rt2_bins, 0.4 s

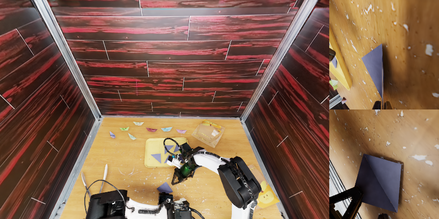R 214 -29 49, -40 60 -69, 42 -55 -72, 0. L 157 21 36, 72 11 -68, -69 8 -72, 2. Camera -57 -1 888, 70 4 -71, 4 -100 -1

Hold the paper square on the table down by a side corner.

0 129 127 128 128 127 127 255 127 127 128 128 128 127 178
